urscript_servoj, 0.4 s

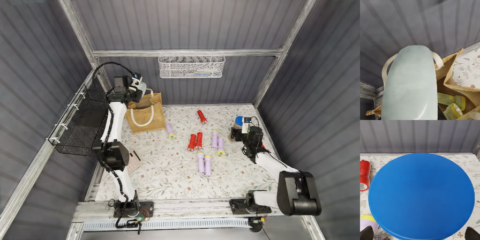R joints -3 75 33 18 0 -1, 393 -316 157, 91 -2 -42, -3 -100 0, 89. L joints 2 114 121 -41 10 25, 563 300 325, 83 -13 -55, -32 -91 -27, 38. Camera -120 57 903, 62 -1 -78, -2 -100 -1
servoj([-0.0488, 1.3042, 0.5711, 0.3114, 0.0000, -0.0089]) # right
rq_move(5) # right
servoj([0.0398, 1.9844, 2.1199, -0.7169, 0.1666, 0.4308]) # left
rq_move(150) # left

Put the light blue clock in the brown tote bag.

servoj([-0.0486, 1.4745, 0.6726, 0.4028, -0.0004, -0.0111]) # right
rq_move(3) # right
servoj([0.0398, 1.9244, 1.8146, -0.4878, 0.1685, 0.4428]) # left
rq_move(255) # left
